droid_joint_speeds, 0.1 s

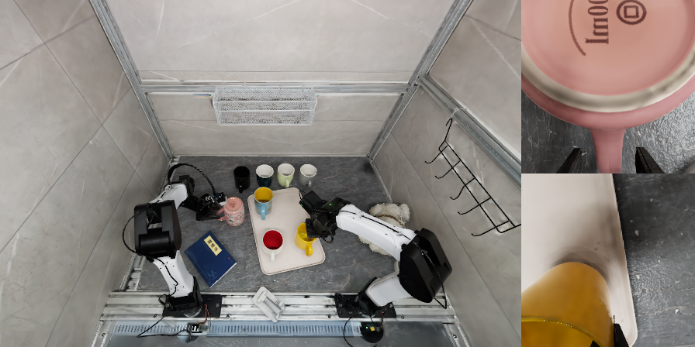R joints 36 88 60 -56 8 35, 241 -156 88, 17 -4 -98, 1 -100 4, 7. L joints 9 107 69 -53 37 92, 342 257 65, 10 -60 -80, -99 -15 -1, 42. Camera -116 68 891, 64 0 -77, 0 -100 0

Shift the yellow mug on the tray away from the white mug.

[0.00, 0.00, 0.00, 0.00, 0.00, 0.00, 1.00, 0.00, 0.00, 0.00, 0.00, 0.00, 0.00, 0.60]
